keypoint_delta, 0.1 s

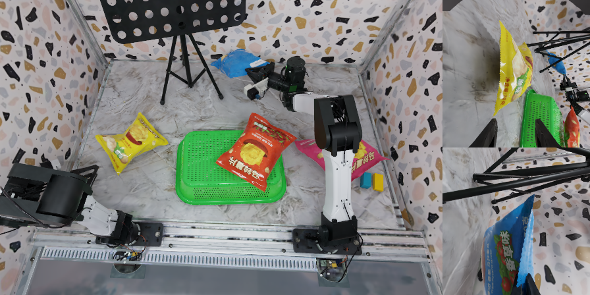R 99 710 707, -83 11 54, -5 -99 12, 3. L -395 736 312, 38 36 85, 47 -87 16, 42. Camera 851, 0 88 48, 100 0 0

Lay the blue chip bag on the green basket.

R501500500500492501500501499 L500500500498504499502496501
